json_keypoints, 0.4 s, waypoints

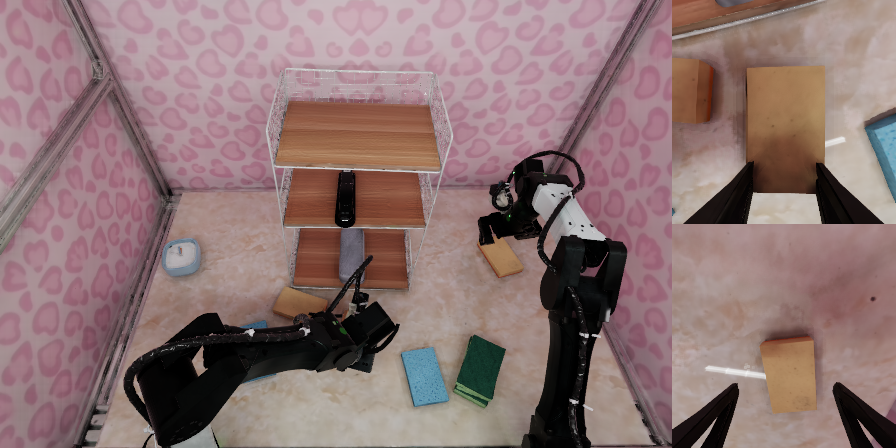R 513 -366 66, 20 4 -98, 17 -99 0, 93. L 229 24 41, 37 -13 -92, -27 -96 3, 57. Camera -111 55 885, 64 0 -77, 0 -100 -1
{"right": {"points": [488.4, -370.6, 183.3, 503.3, -310.4, 66.0, 522.4, -422.1, 65.8]}, "left": {"points": [184.7, 39.5, 151.6, 218.7, -13.0, 42.2, 239.4, 61.2, 40.1]}}

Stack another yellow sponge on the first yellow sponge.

{"right": {"points": [489.8, -370.1, 183.6, 503.7, -309.7, 66.0, 521.9, -422.4, 65.7]}, "left": {"points": [182.5, 48.3, 149.8, 227.7, 16.1, 41.8, 237.2, 52.0, 41.4]}}
